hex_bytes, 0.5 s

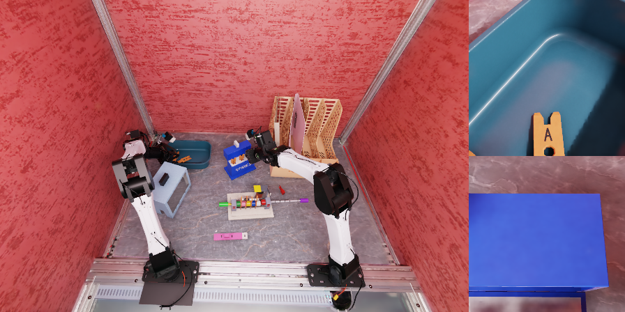R 96 759 637, -34 71 61, 88 0 48, 38. L -285 789 659, 70 55 46, 56 -2 -83, 36. Camera 872, 2 77 63, 100 -2 0

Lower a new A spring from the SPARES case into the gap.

8008008008008008009357FB7F77FF80080080099B
